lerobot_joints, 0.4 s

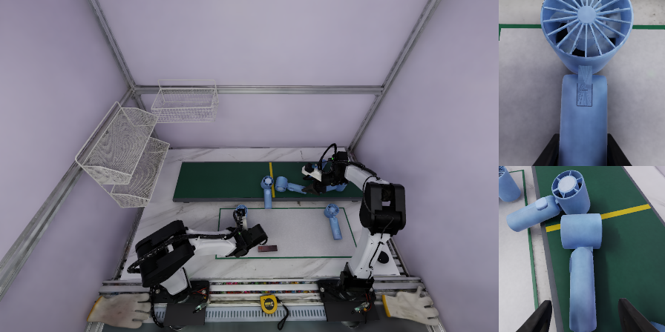R joints -6 114 81 -44 -48 -74, 416 -210 100, 21 72 -66, 97 -26 2, 62. L joints -61 92 40 -22 -32 -58, 215 87 24, 58 1 -81, 1 -100 -1, 34. Camera -118 64 894, 63 -1 -78, -1 -100 1
{"right_j1.pos": -5.8, "right_j2.pos": 113.5, "right_j3.pos": 81.0, "right_j4.pos": -44.3, "right_j5.pos": -47.6, "right_j6.pos": -74.2, "right_grip.pos": 67, "left_j1.pos": -61.4, "left_j2.pos": 91.7, "left_j3.pos": 40.2, "left_j4.pos": -21.7, "left_j5.pos": -31.7, "left_j6.pos": -57.8, "left_grip.pos": 37}

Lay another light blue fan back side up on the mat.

{"right_j1.pos": -3.7, "right_j2.pos": 114.6, "right_j3.pos": 79.5, "right_j4.pos": -39.2, "right_j5.pos": -47.2, "right_j6.pos": -70.9, "right_grip.pos": 67, "left_j1.pos": -61.5, "left_j2.pos": 91.3, "left_j3.pos": 40.4, "left_j4.pos": -21.5, "left_j5.pos": -31.4, "left_j6.pos": -57.6, "left_grip.pos": 70}
